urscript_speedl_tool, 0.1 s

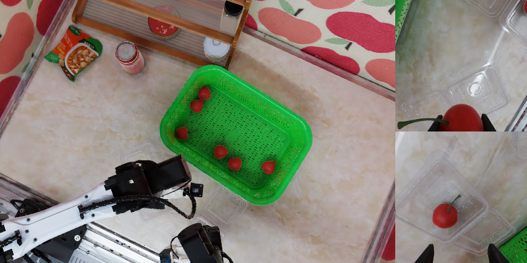R 22 872 -196, -1 99 17, -14 -17 98, 56. L -94 840 -62, 13 99 -11, -8 -10 -99, 37. Camera 966, 0 100 10, 100 0 0

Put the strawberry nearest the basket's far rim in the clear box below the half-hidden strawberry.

speedl(in_tool([-0.121, 0.065, -0.037, -0.36, -0.03, 0.29]), a=5) # right
rq_move(105) # right
speedl(in_tool([-0.042, 0.065, 0.100, -0.18, -0.32, -0.02]), a=5) # left
rq_move(163) # left
